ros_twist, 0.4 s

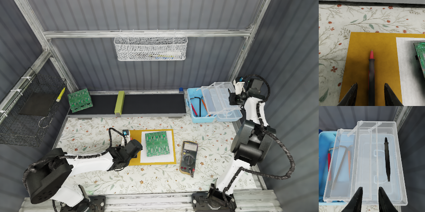R 491 -491 198, 71 0 -71, 0 -100 0, 21. L 273 113 54, 70 4 -71, 4 -100 -1, 37. Camera -118 -56 891, 63 -1 -78, -3 -100 -1

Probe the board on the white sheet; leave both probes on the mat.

right_twist: {linear: {x: 0.053, y: -0.030, z: 0.000}, angular: {x: 0.01, y: 0.00, z: 0.00}}
right_gripper: {position: 0.021}
left_twist: {linear: {x: 0.010, y: -0.015, z: -0.018}, angular: {x: -0.07, y: -0.05, z: -0.03}}
left_gripper: {position: 0.038}
